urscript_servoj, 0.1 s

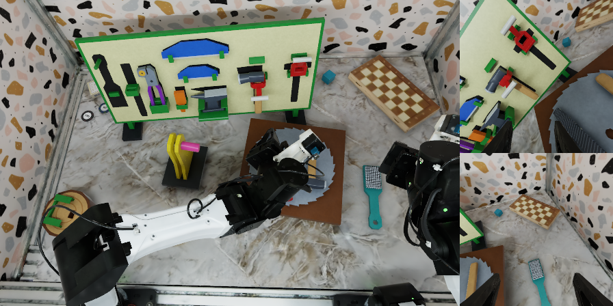R joints 8 48 54 -43 24 20, 270 -334 273, 79 -29 -54, -37 -93 -5, 79. L joints -63 107 73 5 -49 23, 340 -76 204, 94 -16 -31, -34 -65 -68, 43. Camera -13 -21 860, 44 7 -90, 3 -100 -6
servoj([0.1442, 0.8343, 0.9465, -0.7434, 0.4166, 0.3440]) # right
rq_move(36) # right
servoj([-1.0940, 1.8717, 1.2802, 0.0800, -0.8565, 0.3995]) # left
rq_move(137) # left

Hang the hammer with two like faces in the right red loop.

servoj([-0.2498, 0.7318, 0.9713, -0.9166, 0.1095, 0.0878]) # right
rq_move(38) # right
servoj([-1.1588, 2.0924, 1.6921, -0.5871, -0.8302, -0.3422]) # left
rq_move(123) # left
